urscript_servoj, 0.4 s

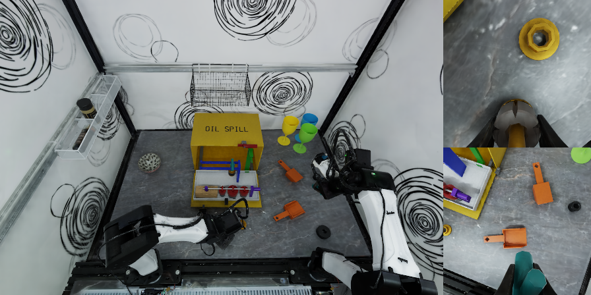R joints -13 64 68 -70 -15 -30, 244 -313 230, 43 16 -89, 35 -94 0, 21. L joints -67 89 40 -23 -8 -22, 134 41 21, 23 -22 -95, -70 -71 0, 44. Camera -119 63 901, 64 -2 -77, -1 -100 1
servoj([-0.2301, 1.1127, 1.1848, -1.2279, -0.2535, -0.5252]) # right
rq_move(196) # right
servoj([-1.1717, 1.5541, 0.6965, -0.4082, -0.1343, -0.3864]) # left
rq_move(132) # left

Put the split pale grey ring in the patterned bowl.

rq_move(230) # right
servoj([-1.1705, 1.4524, 0.8148, -0.6441, -0.1273, -0.3871]) # left
rq_move(165) # left
